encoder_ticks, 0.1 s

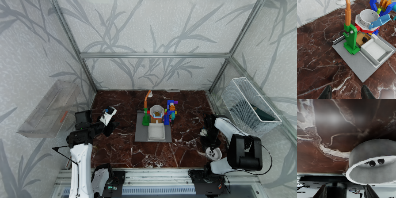R joints -7 86 52 -78 5 -9, 144 -332 70, -40 -2 -92, 4 -100 0, 49. L joints 15 52 61 -59 42 38, 237 246 274, 62 -53 -57, -65 -76 0, 37. Camera -111 61 894, 64 -1 -77, -1 -100 0
1965,3032,2638,1163,2100,1948,49,2215,2636,2743,1379,2531,2475,37

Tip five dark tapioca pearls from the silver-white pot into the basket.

1962,3038,2639,1175,2099,1948,50,2213,2635,2740,1393,2552,2486,37
